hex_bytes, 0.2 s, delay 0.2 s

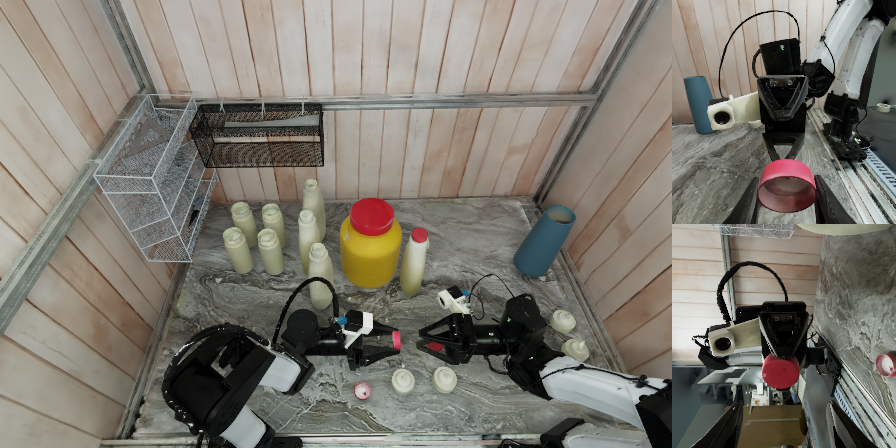R 157 722 316, -100 6 4, 6 100 3, 62. L 93 724 315, 100 -6 -4, -4 4 -100, 38. Camera 911, -2 75 66, 100 3 0

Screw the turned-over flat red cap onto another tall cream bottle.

7E17FF8CE7FF7F880257E800800800800800800FFF
